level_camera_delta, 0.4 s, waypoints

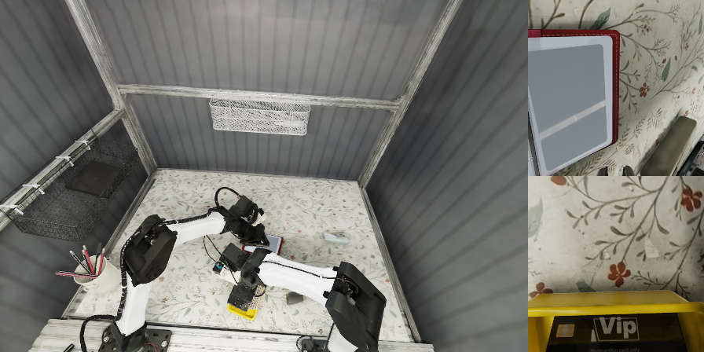R -46 783 238, -19 98 7, 35 0 94, 95. L 30 777 397, 69 71 -10, 69 -70 -20, 9. Camera 843, 2 71 70, 100 -3 0

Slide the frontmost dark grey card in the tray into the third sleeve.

R503502499500500500501 L453493507499503500499
